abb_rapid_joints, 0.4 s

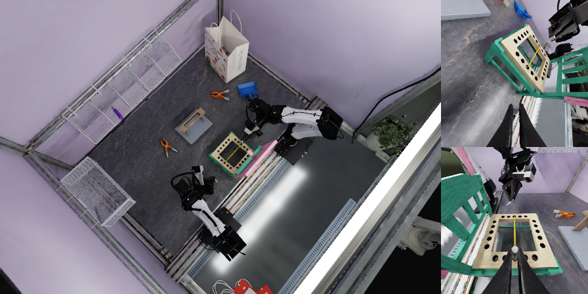R joints 17 61 27 -15 -65 -45, 171 -93 152, 1 95 -31, 100 -2 -2, 9. L joints -5 62 34 -49 54 25, 161 149 124, 4 -82 -57, -63 -46 62, 9. Camera -11 290 1498, 18 -20 -96, -74 -67 0
T_ROB_R: MoveAbsJ [16.9,61.0,26.7,-14.8,-64.7,-45.2], vmax, fine, tool0;
T_ROB_R: g_MoveTo 8.7;
T_ROB_L: MoveAbsJ [-5.1,61.5,33.9,-49.1,54.2,25.0], vmax, fine, tool0;
T_ROB_L: g_MoveTo 8.8;

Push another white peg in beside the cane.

T_ROB_R: MoveAbsJ [16.9,61.0,26.6,-14.8,-64.7,-45.3], vmax, fine, tool0;
T_ROB_R: g_MoveTo 0.0;
T_ROB_L: MoveAbsJ [-9.2,63.8,35.2,-37.4,66.6,53.9], vmax, fine, tool0;
T_ROB_L: g_MoveTo 0.0;
